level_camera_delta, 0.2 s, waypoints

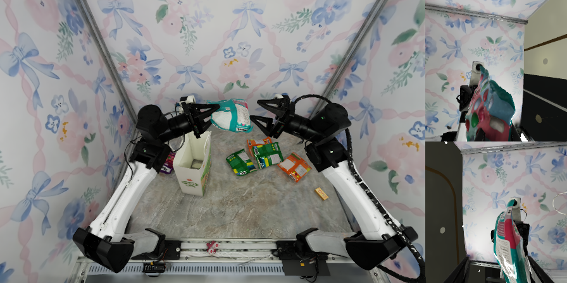R 138 363 407, -93 -17 33, -17 98 1, 60. L 14 363 410, 91 -20 37, -23 -97 4, 21. Camera 887, 1 78 62, 100 -1 0

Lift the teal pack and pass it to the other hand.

R508536496498498500501 L502518512495497504497
